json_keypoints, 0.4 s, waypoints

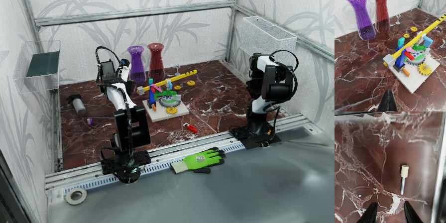R 133 -390 89, 13 -21 -97, -99 0 -13, 36. L 248 219 218, 70 -54 -47, -61 -79 0, 0. Camera -805 397 861, 76 -26 -60, -32 -95 0
{"right": {"points": [117.2, -364.5, 205.0, 160.4, -390.0, 92.5, 104.8, -389.7, 85.0]}, "left": {"points": [164.3, 284.3, 274.3, 241.8, 211.1, 218.2, 254.1, 226.9, 218.2]}}

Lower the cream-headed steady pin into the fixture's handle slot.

{"right": {"points": [116.6, -375.5, 185.3, 147.7, -403.6, 69.3, 90.5, -400.9, 67.5]}, "left": {"points": [164.4, 284.3, 274.8, 241.9, 211.1, 218.7, 254.2, 226.9, 218.7]}}
